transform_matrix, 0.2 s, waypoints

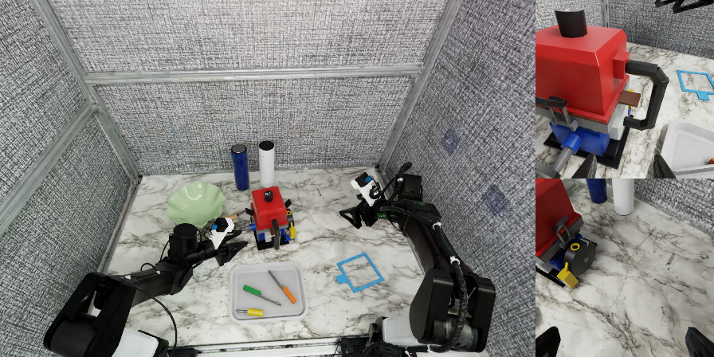R 368 -288 213, 62 53 -59, 64 -77 -2, 93. L 300 74 155, 42 -87 -24, -90 -44 3, 41. Camera -124 6 885, 68 -3 -73, -5 -100 -1
right matrix: 0.460 0.639 0.616 0.368 0.364 -0.769 0.526 -0.288 0.810 -0.017 -0.586 0.213; gripper: 0.093
left matrix: 0.130 -0.896 0.424 0.300 -0.198 -0.443 -0.874 0.074 0.971 0.030 -0.236 0.155; gripper: 0.041

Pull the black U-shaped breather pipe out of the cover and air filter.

right matrix: 0.456 0.643 0.615 0.368 0.367 -0.766 0.528 -0.289 0.811 -0.015 -0.585 0.214
left matrix: 0.055 -0.967 0.250 0.294 -0.205 -0.256 -0.945 0.034 0.977 0.001 -0.212 0.156; gripper: 0.040
